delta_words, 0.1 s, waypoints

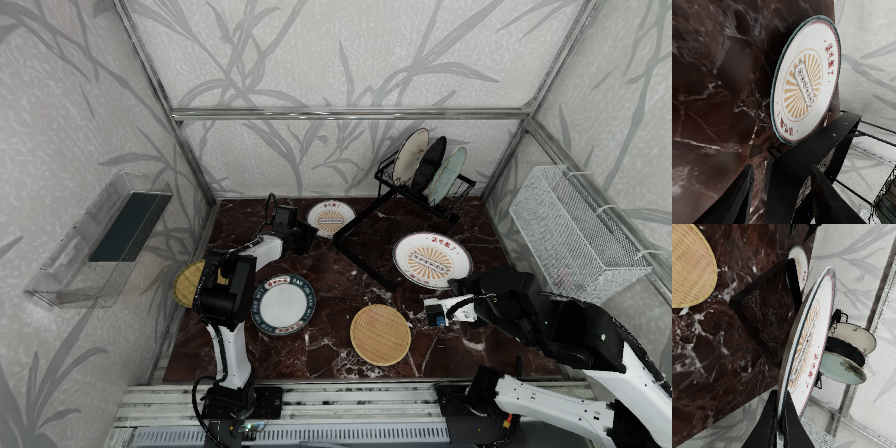R 256 565 296, -27 62 74, -20 -78 59, 5. L -79 801 607, 44 67 59, 37 -74 56, 45. Camera 883, 0 77 64, 100 0 0

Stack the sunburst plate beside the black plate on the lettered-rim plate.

R right 0 tipaway 0 close 5 L left 4 down 1 away 29 tipaway 4 ccw 4
